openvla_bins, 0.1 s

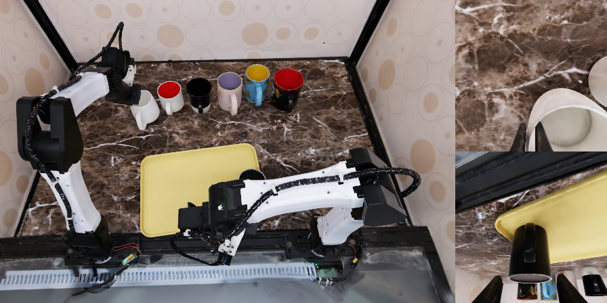R 35 151 711, 15 11 98, -95 -27 18, 54. L -333 -184 967, -5 2 100, 99 15 5, 8. Camera 821, -1 -51 -86

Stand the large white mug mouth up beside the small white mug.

130 132 141 128 128 127 125 132 126 127 130 132 130 0
